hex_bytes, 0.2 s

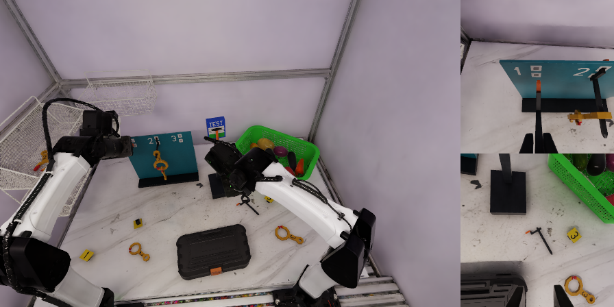R 27 566 413, 4 84 53, 96 -18 21, 24. L -375 525 542, -10 69 71, 99 0 14, 5. Camera 822, -1 72 70, 100 1 0

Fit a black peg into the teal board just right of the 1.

800800800800800800BC883F803831800800800FFF
